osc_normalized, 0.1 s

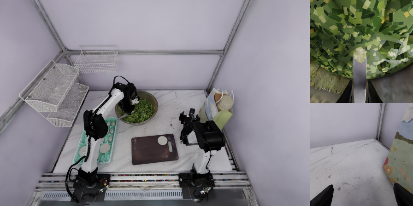R 412 -328 83, 92 -33 -19, -33 -94 2, 93. L 404 124 118, 1 2 -100, -65 -76 -2, 19. Camera -131 -60 876, 64 -1 -77, -1 -100 0

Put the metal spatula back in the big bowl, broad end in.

[0.000, 0.000, 0.000, 0.000, 0.000, 0.000, -1.00, 0.000, 0.000, 0.000, 0.000, 0.000, 0.000, 0.68]
